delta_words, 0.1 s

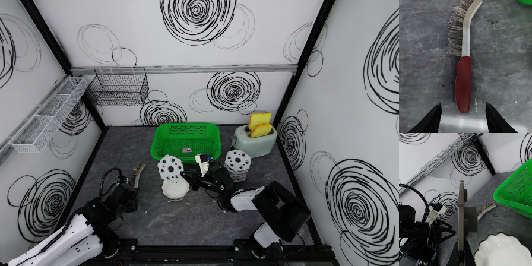R -78 693 396, -93 0 36, 29 62 73, 6. L -328 806 325, -6 82 57, 99 -1 13, 56. Camera 882, -1 74 67, 100 1 0

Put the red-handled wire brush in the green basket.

R right 7 down 4 near 6 tipnear 28 ccw 1 tipleft 11 close 6 L left 3 down 3 near 1 ccw 1 close 1
